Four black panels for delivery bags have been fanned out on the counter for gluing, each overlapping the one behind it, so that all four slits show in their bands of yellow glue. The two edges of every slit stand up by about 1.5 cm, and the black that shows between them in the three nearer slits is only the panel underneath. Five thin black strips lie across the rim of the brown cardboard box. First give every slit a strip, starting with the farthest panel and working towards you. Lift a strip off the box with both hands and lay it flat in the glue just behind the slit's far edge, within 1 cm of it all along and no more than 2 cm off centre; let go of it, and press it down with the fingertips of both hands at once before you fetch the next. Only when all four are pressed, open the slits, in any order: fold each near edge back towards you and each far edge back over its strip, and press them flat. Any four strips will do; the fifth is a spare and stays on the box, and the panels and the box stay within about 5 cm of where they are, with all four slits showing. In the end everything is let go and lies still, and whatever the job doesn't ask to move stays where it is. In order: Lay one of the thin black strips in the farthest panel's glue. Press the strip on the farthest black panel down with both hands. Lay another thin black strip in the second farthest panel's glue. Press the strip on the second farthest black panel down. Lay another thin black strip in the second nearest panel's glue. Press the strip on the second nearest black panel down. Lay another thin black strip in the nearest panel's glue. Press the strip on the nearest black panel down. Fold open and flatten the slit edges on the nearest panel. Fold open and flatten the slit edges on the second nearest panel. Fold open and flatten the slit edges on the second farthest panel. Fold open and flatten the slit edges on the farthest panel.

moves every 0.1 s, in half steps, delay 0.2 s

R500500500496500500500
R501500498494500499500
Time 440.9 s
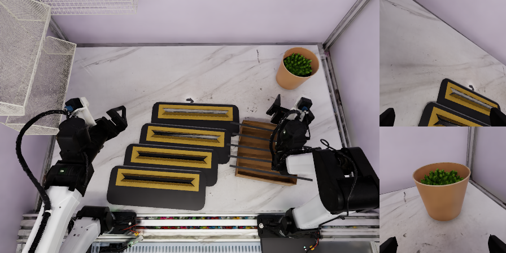C571 R592686342534513593593506465093 L440669321516554583583447518093

R499494497490500498500 L502500501
R498480499493498497500 L501502503501502503500
R496482498484494491460 L509506504499508506460
R496490498474492485460 L517512507498514510460
R497500497460484472460 L537516509497530518460
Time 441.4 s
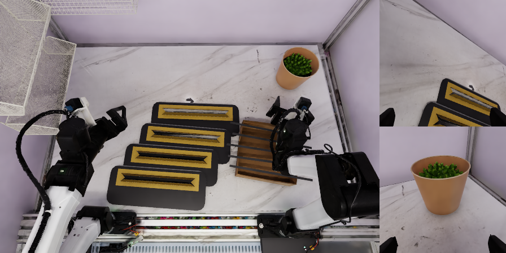C571 R591687341534520592594502465074 L440669321516554583583447519074

R499508491449480465468 L556514511499542523468
R504512484440472457479 L581508513501556529477
R504514480433466452494 L597500517506566533493
R507516475429460452500 L613492520509574534500
R506516470427454452500 L620492519509578534500
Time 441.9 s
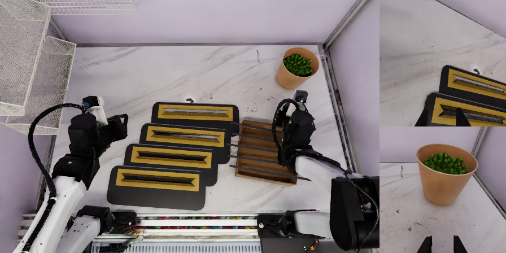C571 R592686340529536589595480477023 L448676322526562574590457505023

R505520463426450455500 L626494515512580533500
R504520456426446460500 L631498510513582531500
R501516451429442468500 L635502505512582529500
R501510446431440473500 L636504502512584527500
R498506443433438478500 L640502499512584523500
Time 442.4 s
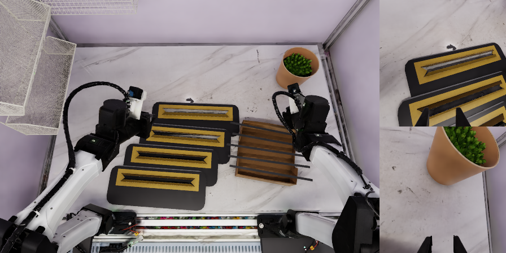C571 R595687336521566572586452519023 L475680324547569555586477455023

R493508440435436483500 L641502495513586521500
R488512436437434490500 L643504491512586518500
R486514431437432495500 L642506489513586516500
R480510429442432504500 L640508483512586514500
R477506425444432509500 L637510480510588513500
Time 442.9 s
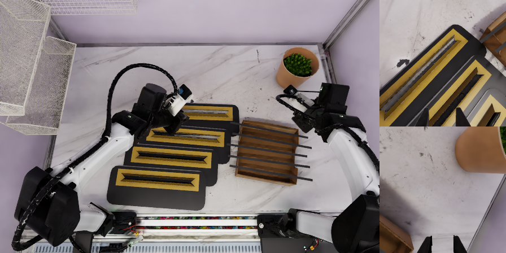C571 R597685330508586551566457562023 L503683326559574530555490417023

R474504424451434514500 L633510478509586508500
R471500425455434518500 L629514477508586506500
R472496434465442522500 L618516474507578503500
R472492443471448522500 L606516476508572501500
R478496456479458519500 L582514476507558499500
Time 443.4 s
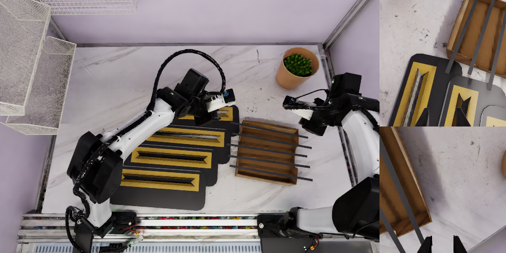C571 R596685322492596528542478588023 L528685328564576508513499401023

R479500467487468516500 L564510482506546496500
R483508473490478513500 L538512482503532497500
R485514479491486511500 L524512484501522498500
R487518479492490509500 L512516481496516498500
R486522477490494509500 L510516482494512498500
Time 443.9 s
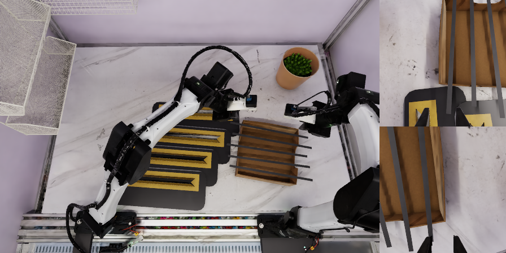C571 R595685318481596518524487596023 L543687328565576495485507401023

R487520479490496509500 L510514482494510498500
R488514482492498508500 L509512484494508499500
R489508485492498508500 L509512484494508499500
R489506485492498508500 L509512484494508499500
R489504485492498508500 L509510484494508498500
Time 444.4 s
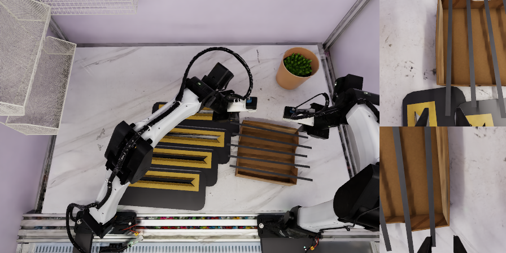C571 R595688317480597516523489597023 L543689328565576494483506402023

R489504485492498508500 L509506484494508498500
R491504485493498506500 L507504488496506498500
R493502486494498504500 L506502492
R496502490 L504498495
R497502492 L501496498
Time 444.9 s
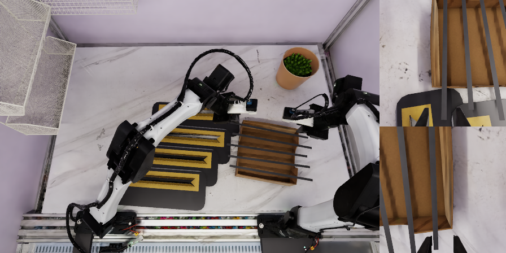C571 R594688316477596515522491597023 L544690326565576490480504402023

hold
hold
hold
hold
hold
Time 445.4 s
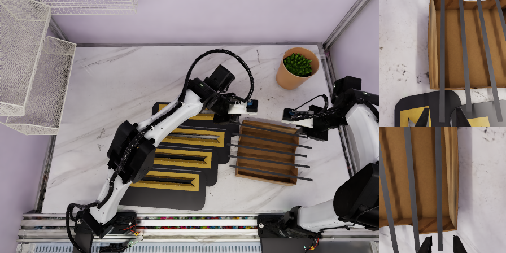C571 R593689315476596513522493597023 L544690325565575489479504402023

R502502505503500499500 L500500504
R505506509 L502502505503500499500
R507518509505502498500 L505512509
R511526511507502499500 L507522509503502497500
R511538511507502499500 L507536509
R509540515508502497500 L505548509
R505542513507500499500 L500556504
R503540512 L496562500499500502500
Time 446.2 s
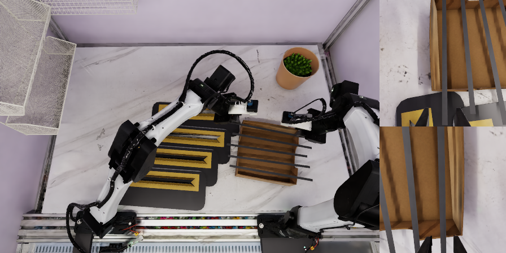C571 R594695314476596512523493597023 L545692326566575490479506403023

R503530512505500498500 L496554500
R502520510504500500500 L496542500497500501500
R503508512 L497528501
R502502510 L497522501
R502500510 L496520500
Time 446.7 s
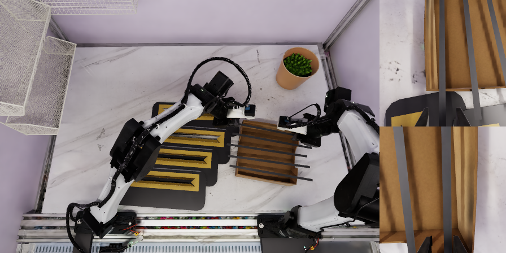C571 R594701313476596512523494597023 L545699326565575489478505403023

R502500510 L496520500
R503500508 L494522499
R503500508 L494522499
R501500507503500499495 L494518499499498502495
R500500504501500498495 L497510501499498502495
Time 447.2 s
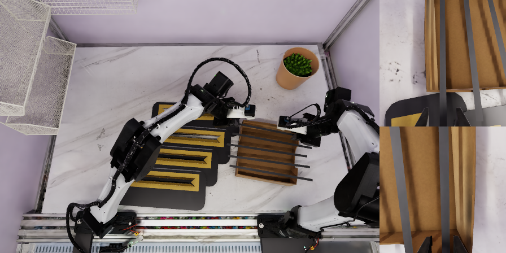C571 R594701314476596513523493597023 L545700326565575489478505403023

R499500502501500498494 L499502502500500500494
R499500502500500500494 L500498504500500500494
R499500502500500500494 L501498503500500500494
R500500500500500500495 L502496501500500500495
R500498500500500500495 L502492501503500499495
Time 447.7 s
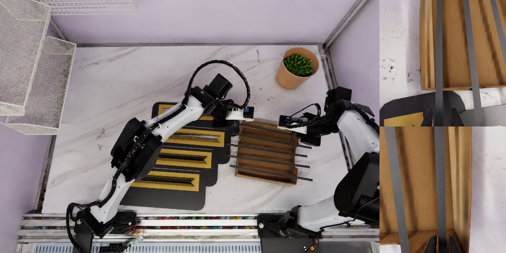C571 R594701314476596513523492597012 L544702325564576488478503403012

R500498500500500500495 L501492503503500499495
R500498500500500500495 L501492503503500499495
R499498502500500500495 L501492503503500499495
R501498503501500498495 L501492503500500500495
R501498503501500498507 L501492503500500500495
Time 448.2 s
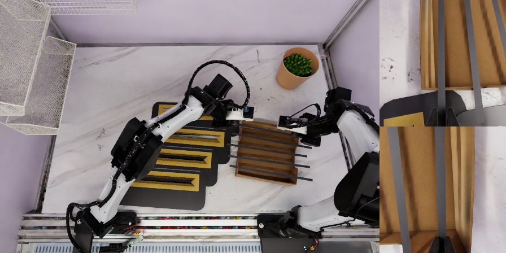C571 R594701314476596513522493597006 L544702325564576488478504403006

R503498503 L502492501501500498507
R503498503 L502494501
R503498503 L502496501
R506498502 L502496501
R506500502 L503496499
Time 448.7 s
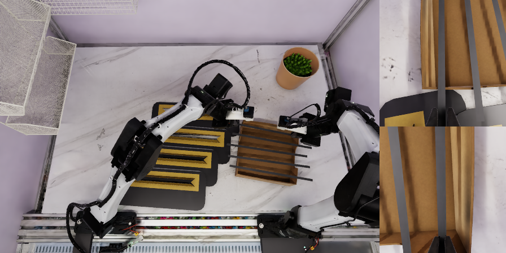C571 R594701314475596513523493597007 L544702326564576489478504402006

R506498502 L503496499
R503498503 L503496499
R503500503 L502496501
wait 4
L502498496
L500498496
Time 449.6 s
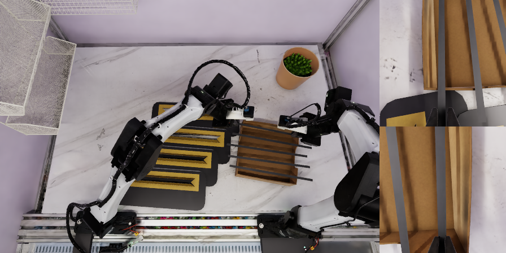C571 R594701314476596513522492597007 L545702326565576489478505403006

L499498497
L499496497
L499496497
L500496496
L500496496
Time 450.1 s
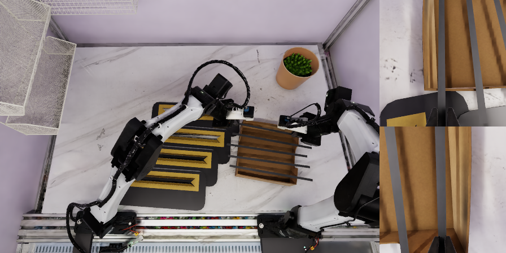C571 R594701314476596513522492597007 L545702326565575489478505402006

L499496497
L499496497
L499496497
L500496496
L499498497
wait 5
R500496496499500502500 L499494497499500502500
R498490490497500501500 L495492496
R498478490 L495480496498500504500
R497466492497500501500 L494468498
R499452502 L495454502
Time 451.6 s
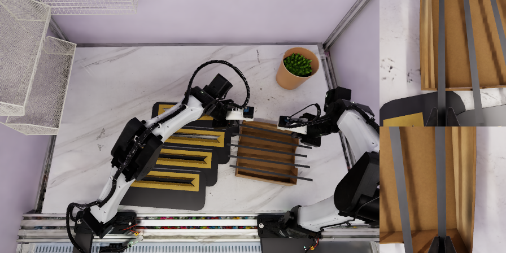C571 R594701313476596511523495597007 L544702325565575487478502403006

R501444509504502500500 L495446507
R491450516507502499500 L485452509504500500500
R481460520507504499500 L475460509
R460470528507504499500 L455470509505500498500
R445476537507504499500 L439478511503500497500
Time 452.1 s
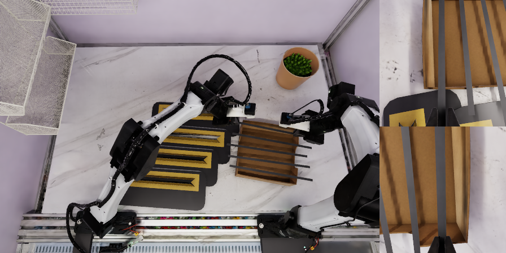C571 R592695314475596509523497597007 L543696325564576487478501402006

R425480544504502500500 L418486513503498499500
R415484551503502499500 L408490517501498498500
R405490555500500500500 L396496519498498499500
R399496553499500502500 L393500517496498498500
R398496550497500501500 L392500515496500500500
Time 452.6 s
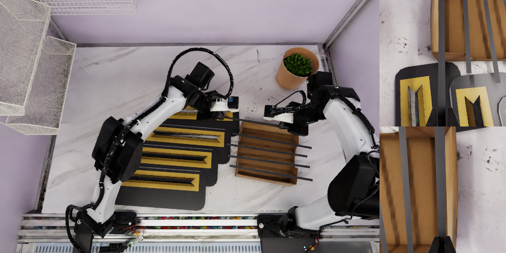C571 R576692321475597508517496598007 L526693330564576490484501401007

R397496548497500501500 L391500512496500500500
R395496547496500500500 L391498512496500500500
R395498542494500499500 L389500509494500499500
R397500539494500499500 L391500510494500499500
R397502537493500501500 L394502509494500498500
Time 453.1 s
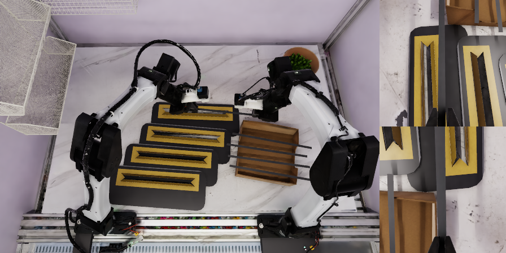C571 R555692331475596506512497599007 L505692337565576493489500401007

R404510535495498502500 L404508511496500498500
R411518536496498500500 L409512515499498497500
R427532530497500501500 L427524513
R440544522496500500500 L443536511499500497500
R466556509494502499500 L466548503495502496500
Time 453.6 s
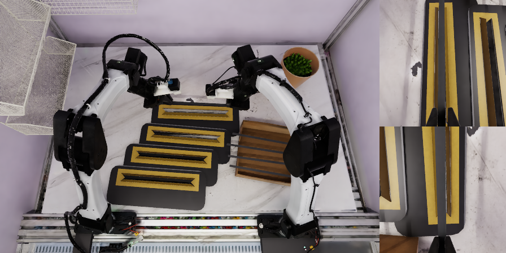C571 R532693342473596506505496600007 L481693344564576498496501400007

R479562504494502499500 L478562500493500495500
R494556493492502499500 L492566494491502496500
R500550489491502496500 L498566490488502497500
R503540488493502497500 L500554489490502498500
R505532489493502497500 L498546488490502498500
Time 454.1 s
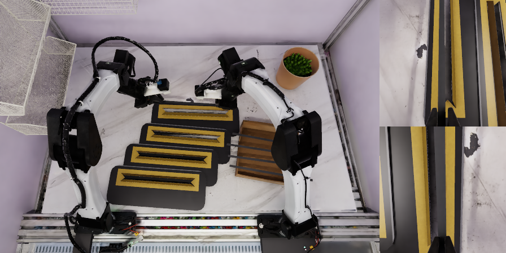C571 R527701343473596504505497600007 L476697346565576499496502400007

R503524488493502497500 L498540488490502498500
R504520491494502498500 L500536489490502498500
R504520491494502498500 L500536489490502498500
R504520491494502499500 L500536489490502498500
R504518491494502499500 L500536489490502498500
R503516493 L498530490492500499500
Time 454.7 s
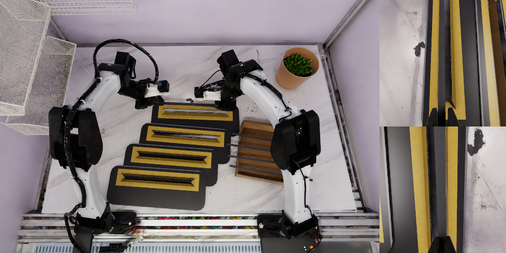C571 R527703343473596504505497600007 L476699345565576499496502400007

R502508496 L497520492494500499500
L496510494
L497506497
R498496499 L497504497
L497504497
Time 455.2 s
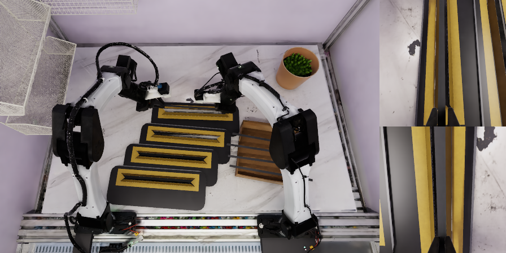C571 R527705341475597501505500600007 L476703344567574496495499400007

R498496499 L497504497
R498496499 L497502497
R498494499 L497502497
R498496499 L497502497
R499494502
R499494502
R499494502
R499494502
R499494502
R499494502
R499494502
R499494502
R499494502
R499496502
R499496502
R499496502
R500494504500500500500 L500502504
R501494507498498499500 L501500509499500502500
R500496522 L503502523
R499500539502500501500 L504504536503498503500
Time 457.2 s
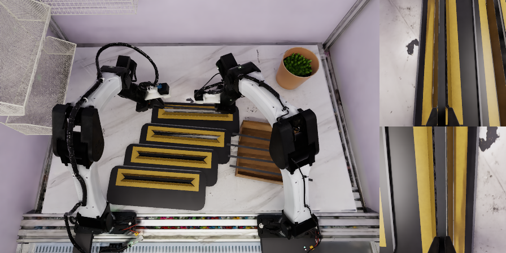C571 R527705341475597500505501600007 L476703344567574495495498400007

R499514539 L504520536505498504500
R498522530503500503500 L505532528
R498528521 L502542520
R497530516 L503548519504500506500
R496530514503502503500 L500548515504500506500
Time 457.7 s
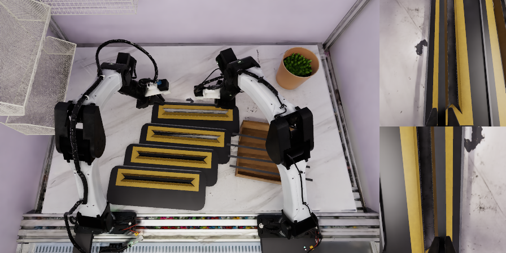C571 R527706345476597501505501600007 L476704348568573496496498400007

R496530509 L496550509501500507500
R495526507499500502500 L498546506501500509500
R495522507 L496540505501500509500
R495516507 L496534505501500509500
R495512507 L495530507501498509500
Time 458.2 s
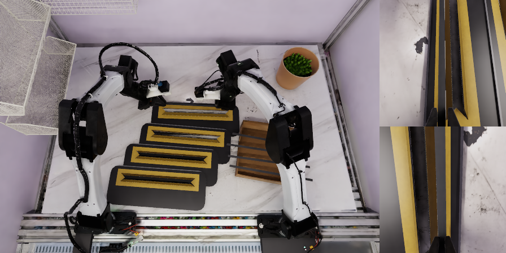C571 R528708346476597501505500600007 L477707349569572496496498400007

R493512506 L496528505502498510500
R495512507 L496528505502500510500
R495510507 L495526507501500509500
R495506507 L495522507501500509500
R496502505 L496516505501500509500
